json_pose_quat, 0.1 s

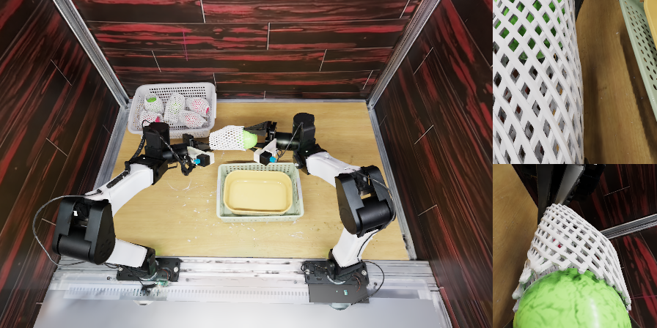R 380 -19 226, 18 98 -10, 39 2 92, 54. L 365 104 195, 44 -83 -35, -61 1 -79, 3. Camera -102 -33 916, 49 2 -87, 2 -100 -2
{"right": {"position": [0.380, -0.019, 0.226], "rotation": [0.070, -0.210, -0.711, -0.667], "gripper": 0.054}, "left": {"position": [0.365, 0.104, 0.195], "rotation": [0.024, 0.414, -0.710, 0.570], "gripper": 0.003}}

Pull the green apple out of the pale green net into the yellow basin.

{"right": {"position": [0.380, -0.020, 0.225], "rotation": [0.073, -0.212, -0.711, -0.666], "gripper": 0.051}, "left": {"position": [0.370, 0.132, 0.192], "rotation": [0.022, 0.416, -0.710, 0.567], "gripper": 0.000}}
